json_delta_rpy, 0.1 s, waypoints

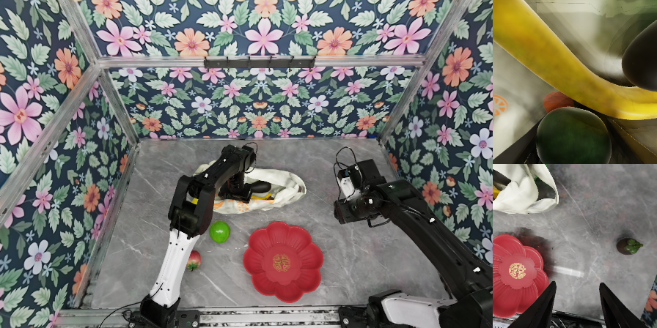R 267 -242 171, 34 3 -94, 20 -98 4, 59. L 395 103 25, -11 4 -99, -30 -95 0, 70. Camera -115 69 882, 63 -1 -78, -2 -100 0

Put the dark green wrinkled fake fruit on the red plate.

{"right": {"position": {"x": 13.8, "y": 15.1, "z": 2.5}, "rotation": {"roll": 3.5, "pitch": -2.2, "yaw": 4.1}}, "left": {"position": {"x": -0.4, "y": 0.6, "z": -0.9}, "rotation": {"roll": 0.3, "pitch": 0.4, "yaw": 0.1}, "grip": 0.63}}
